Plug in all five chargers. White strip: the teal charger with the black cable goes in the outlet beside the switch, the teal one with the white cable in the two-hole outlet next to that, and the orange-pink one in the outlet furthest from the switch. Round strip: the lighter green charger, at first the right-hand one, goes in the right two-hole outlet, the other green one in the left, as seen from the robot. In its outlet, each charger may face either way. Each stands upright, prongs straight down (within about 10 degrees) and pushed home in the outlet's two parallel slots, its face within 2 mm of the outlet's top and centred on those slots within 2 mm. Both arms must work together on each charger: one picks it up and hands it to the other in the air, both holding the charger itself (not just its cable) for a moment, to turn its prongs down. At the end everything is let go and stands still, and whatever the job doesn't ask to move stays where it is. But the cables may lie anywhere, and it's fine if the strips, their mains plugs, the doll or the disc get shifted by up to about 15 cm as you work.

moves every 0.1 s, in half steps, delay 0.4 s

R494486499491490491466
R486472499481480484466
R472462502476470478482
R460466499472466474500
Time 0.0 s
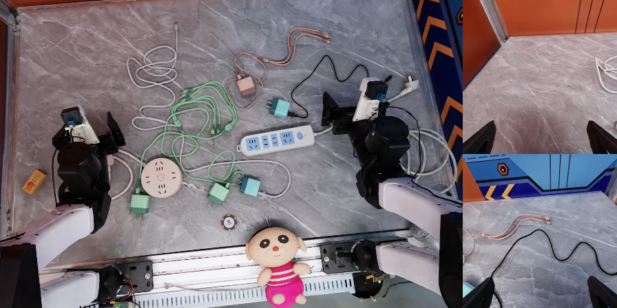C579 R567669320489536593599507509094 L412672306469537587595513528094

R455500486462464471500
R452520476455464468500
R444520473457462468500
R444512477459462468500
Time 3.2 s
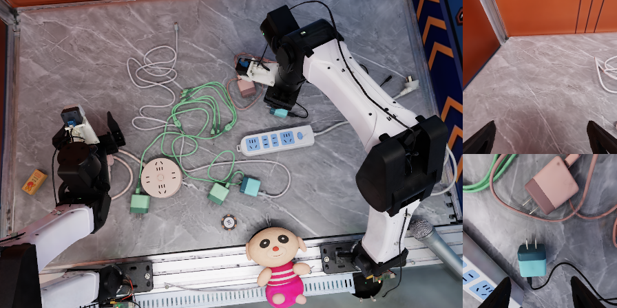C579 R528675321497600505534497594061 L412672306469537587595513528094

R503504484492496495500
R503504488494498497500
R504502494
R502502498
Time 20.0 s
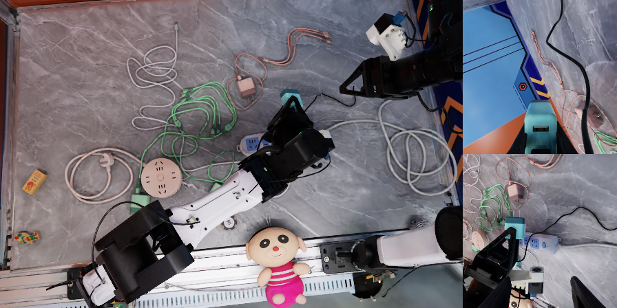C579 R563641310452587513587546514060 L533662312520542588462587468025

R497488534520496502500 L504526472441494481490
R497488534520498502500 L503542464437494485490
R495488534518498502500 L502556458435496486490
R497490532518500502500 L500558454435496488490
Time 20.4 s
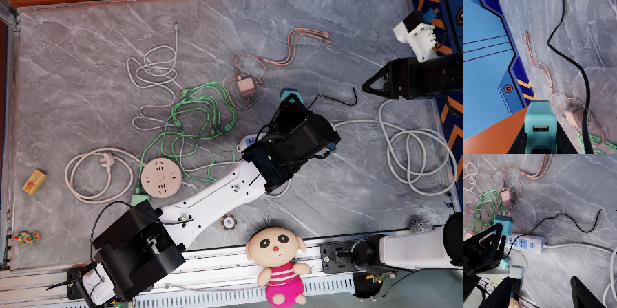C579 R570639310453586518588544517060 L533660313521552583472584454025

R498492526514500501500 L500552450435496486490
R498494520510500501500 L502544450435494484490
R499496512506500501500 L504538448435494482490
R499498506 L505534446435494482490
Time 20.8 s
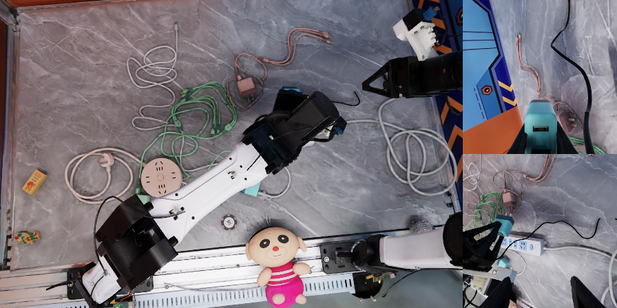C579 R570639312453586521588544520060 L532661313523569568488572431025

L503534442433496482490
L505534440433496482490
L505532438433496482490
L507528436433496482490
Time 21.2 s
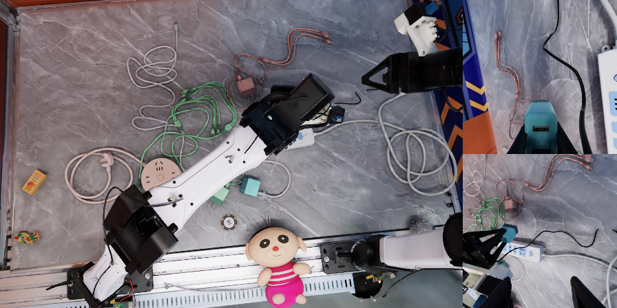C579 R570638315452584525587543522060 L532663312526580554499556417025

L506526432431496482490
L506522428443498485490
L506520426455502490490
L508518426464506493490
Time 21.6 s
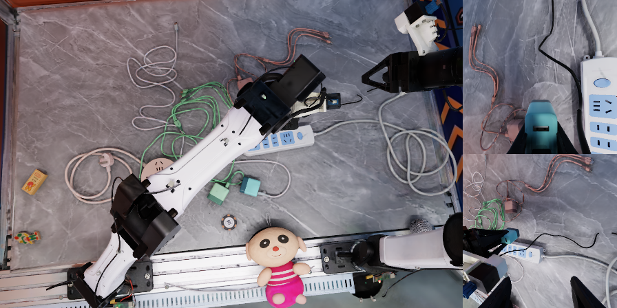C579 R570638315452584525587543523060 L532666311533588535510533406025

L508514428468506495490
L508506432472506494490
L509496437477506492490
L511490443481508492490
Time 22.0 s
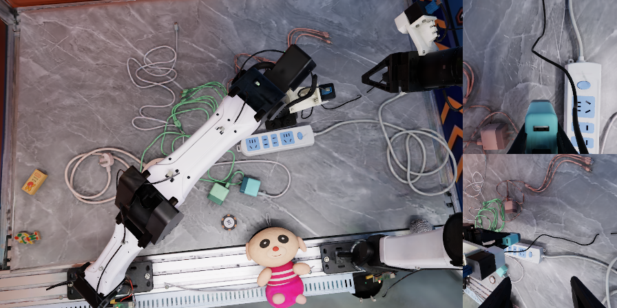C579 R570638315452584525587543523060 L531669307538591518518512402025

L514472453487508491490
L517458461493510489490
L517460463493510489490
L515460463495510492490
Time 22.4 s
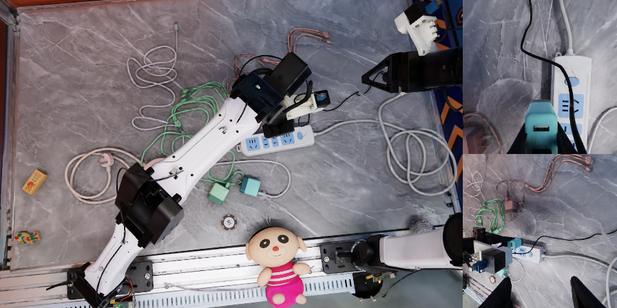C579 R570638315452584525587543522060 L530675303537592510520503402025

L515460463495510492490
L511464469495510494490
L506476474496508496490
L504494478496506500490
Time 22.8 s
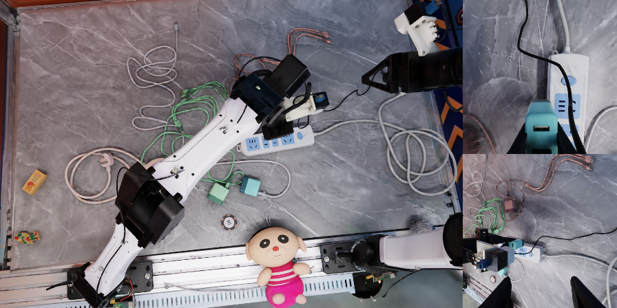C579 R570638315452584525587543522060 L530675303538592508520501402025

L501506486
L499510494
L496508500
L498506504
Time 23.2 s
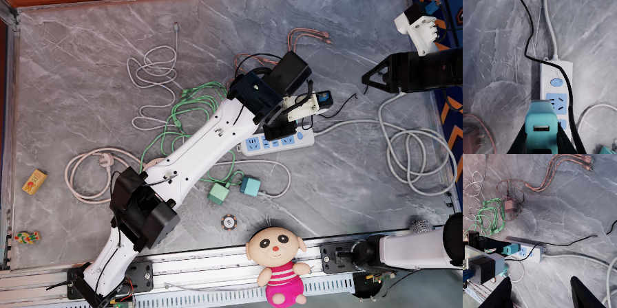C579 R570638315452584525587543522060 L532669300542590506518499402025

L498506504
L500506504
L500506504
L500504504
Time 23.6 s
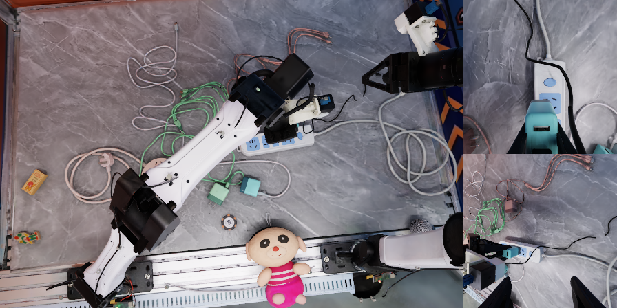C579 R570638315452584525587543522060 L532669298542591505516498401025

L500504504
L500504504
L500504504
L500504504
L500504502
L500504502
L500504502
L500504502
L500504502
L504506498
L509508493
L511512489
L511512489
L511510487
L511506491
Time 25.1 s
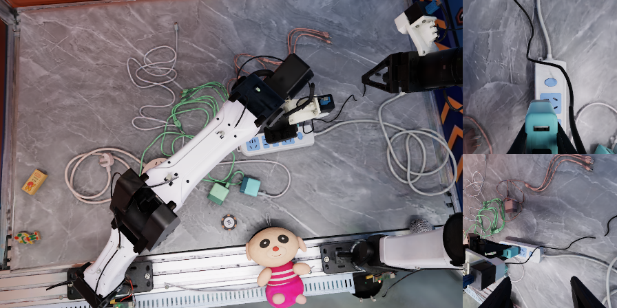C579 R570638315452584525587543522060 L532669299542591506516499401025

L507508493
L504508494
L503508494
L503506494
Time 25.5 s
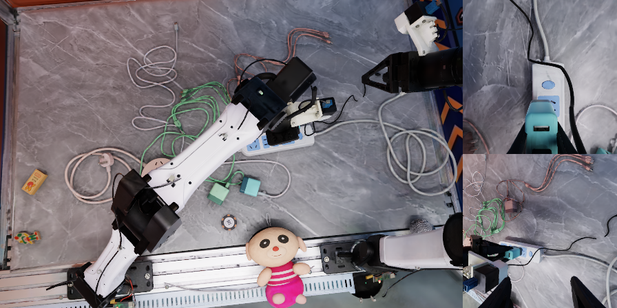C579 R570638315452584525587543522060 L533670298541591505515499401025

L503506494
L503506494
L502506496
L500504496
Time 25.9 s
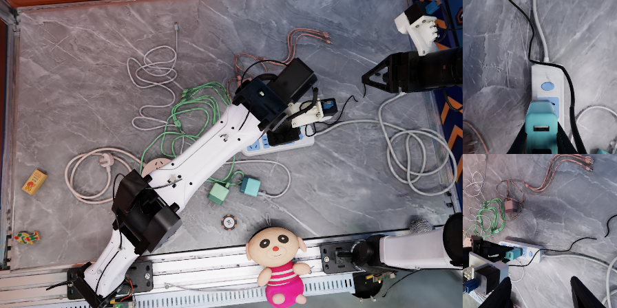C579 R570638315452584525587543522060 L534670297542591506515499401025

hold
hold
hold
hold
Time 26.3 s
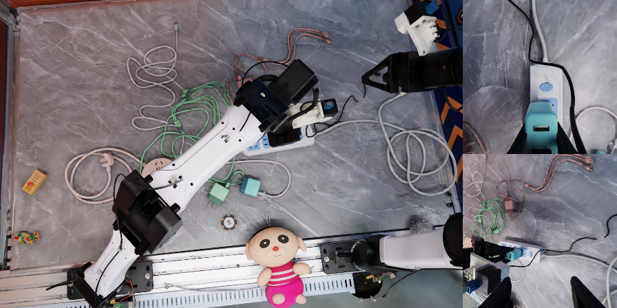C579 R570638315452584525587543522060 L534671297541591505516499401025

L500510500498502502490
L500516500
L500522500
L500520500
L500524500496502504490
L498526498496502504490
L498528498496502506490
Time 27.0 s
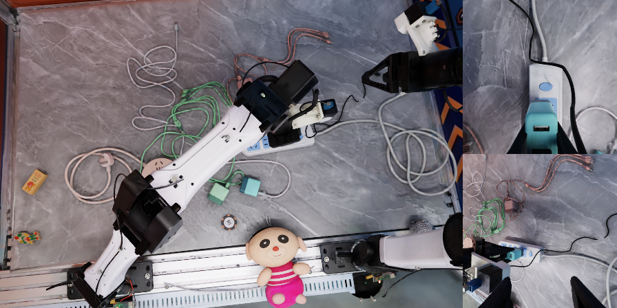C579 R570638315452584525587543522060 L534671297541591505516498401025

L500522498
L500516500
L500510500
L498508500
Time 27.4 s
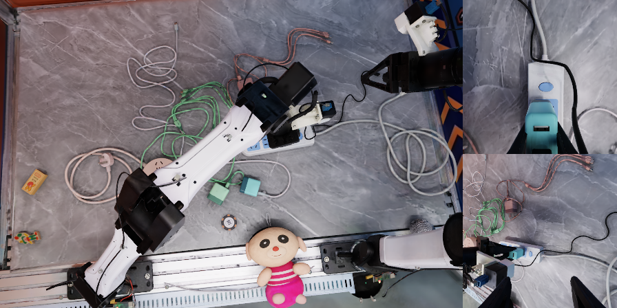C579 R570638315452584525587543522060 L534674297540592504516497401025

L498510500
L498510500
L498510500
L498508500
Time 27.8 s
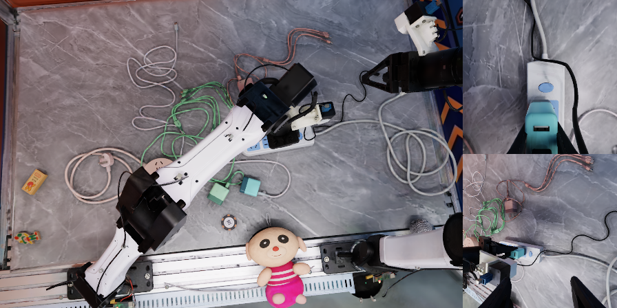C579 R570638315452584525587543522060 L534675297539592504516497401025

L498508498
L498508498
L498508498
L498508498
L498508498
L498508498
L498508498
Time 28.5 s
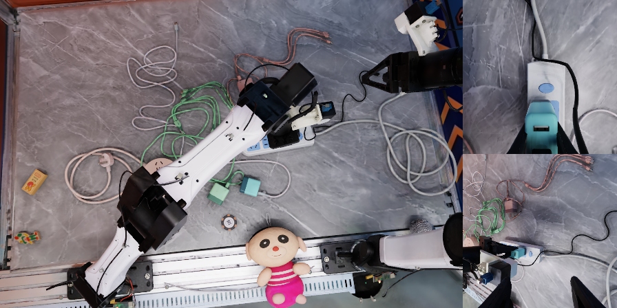C579 R570638315452584525587543522060 L534675297539592503516497401025

L498506500
L487526491493500507490
L475546484489498515490
L475546484491498513490
L468560477486498519490
L460572473484498523490
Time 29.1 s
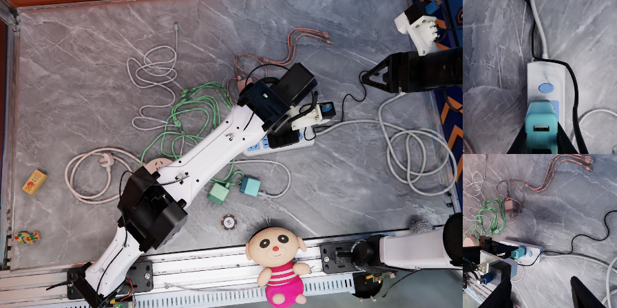C579 R570638315452584525587543522060 L534675297539592503516497401025

L454578470482498527490
L458572472484498525490
L453580468484498527490
L451586466481498529490
L447590463479498530490
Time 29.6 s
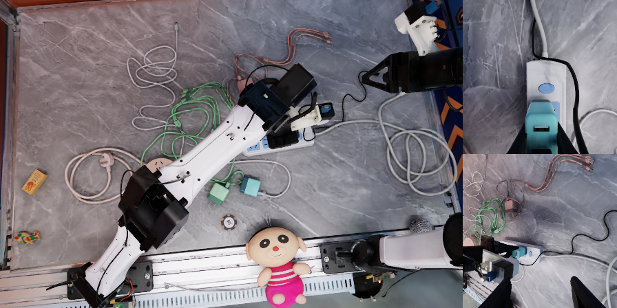C579 R570638315452584525587543522060 L534677297539592503516496401025

L445594461479498532490
L443600459477498534490
L439604457477498536490
L438610455475498538490
L438610455475498538490
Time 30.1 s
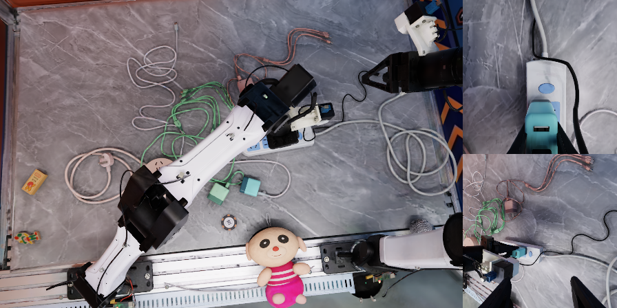C579 R570638315452584525587543522060 L534677297539592503516496401025

L438608455475498538490
L437608457475498538490
L438608455475498536490
L437608457475498536490
L438610455475498536490
L438610455475498536490
L437610457475498536490
L437608457477498536490
L451584466481498529490
L466558475486498521490
L468554477486498519490
L481530486493498511490
L496506498498500504490
L498502500500500502490
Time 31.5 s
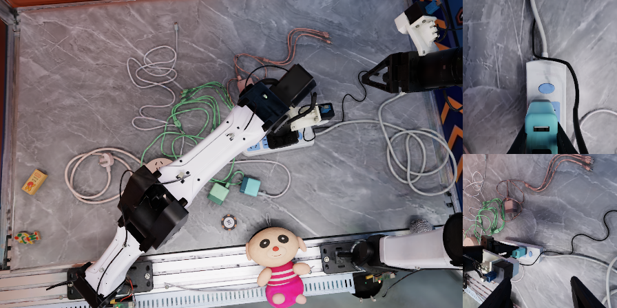C579 R570638315452584525587543522060 L534677297539592503515496401025

L496502500500500502514
L494504497498498502514
L494504497498498502512
L496496498
L498484500
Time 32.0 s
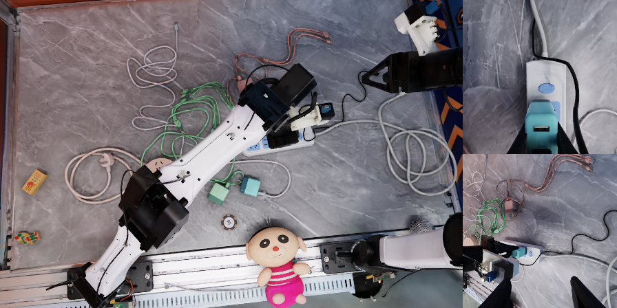C579 R570638315452584525587543522060 L534677297539592502515496401025

L498480500
L486454499
L474426498
L468402499
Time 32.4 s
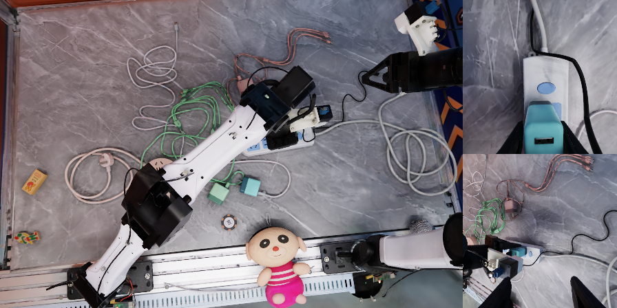C579 R570638315452584525587543522060 L533680296537593501515495401038

R477508482501490494500 L456384500506500495500
R457516466501480488500 L444376503509500491500
R444522453501474486500 L438382503509500491500
R442522449503472484500 L430396498507502493500
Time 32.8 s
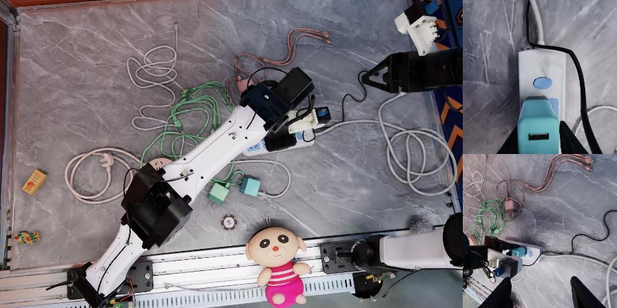C579 R570638315452584525587543522060 L531680294535594499515493401038

R448524451506472482500 L428410496505502492500
R452524454506472480500 L428424492504504494500
R450528454506472480500 L425426490504502494500
R450528454506472480500 L425424490505504492500
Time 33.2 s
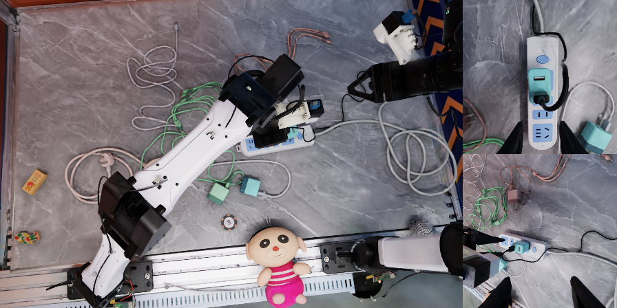C579 R561641309454587518586539532060 L522665295536593501517495401038

R454528456504472480500 L427426490505504490500
R454528456504472480500 L422426491505504490500
R454530456506472480500 L421432489505504492500
R456532454504474482500 L423436487505504492500
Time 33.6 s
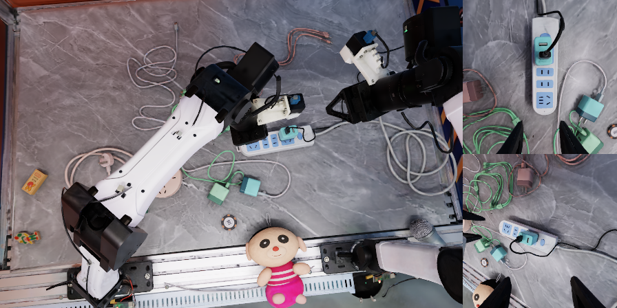C579 R551645301459591512583531546060 L510658294535594501517495402038

R454530456506474482500 L421438483505504492500
R453530458506474482500 L419440483505506492500
R455532458504476482500 L421442483505506492500
R455532458504476482500 L419444483505506492500
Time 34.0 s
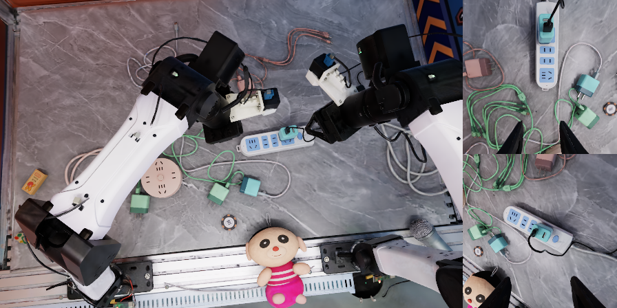C579 R542649294465594507578524558060 L499652294536593502517495402038

R455534458504478480500 L419448479505506492500
R457538460504478480500 L422450477505506492500
R457544460502478480500 L422450477505506492500
R457550462500478478500 L420450477505506492500
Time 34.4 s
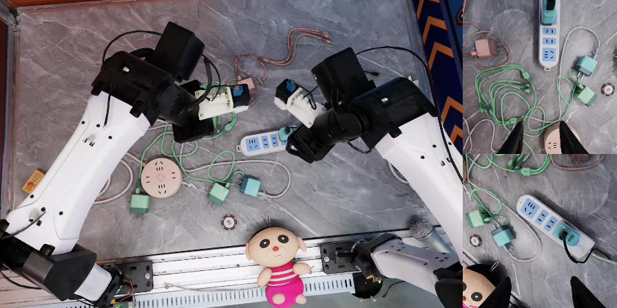C579 R531653285473596503567517573060 L484645293537593503518496402038

R459554462500478478500 L422454477504506494500
R457556460500478478500 L450464478503508494500
R459554464502478480500 L480472478503508494500
R465552467502480480500 L500476480503508494500
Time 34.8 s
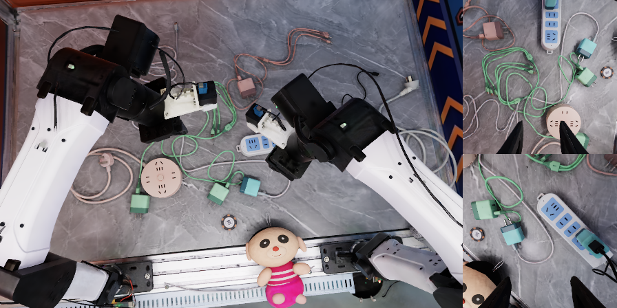C579 R523656279479598502557510582060 L472641293538592504518497402038

R480540480501486484500 L503476484504506494500
R487538489501490486500 L503476486504504494500
R490536495501492488500 L503476488504502494500
R491536493501490488500 L503478488504502494500
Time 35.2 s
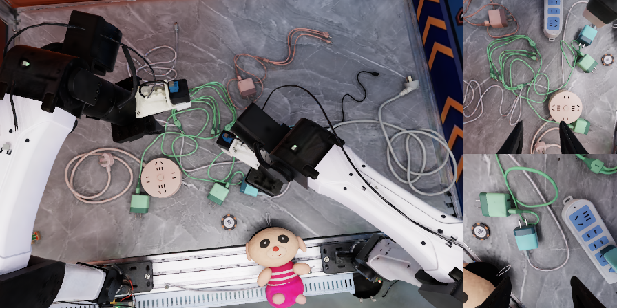C579 R514663271488599499544506589060 L463639292538592504518497402038

R491534493501490490500 L503484492
R494528496501492492500 L502492496
R496526498501492492500
R496526498501492492500 L500504502
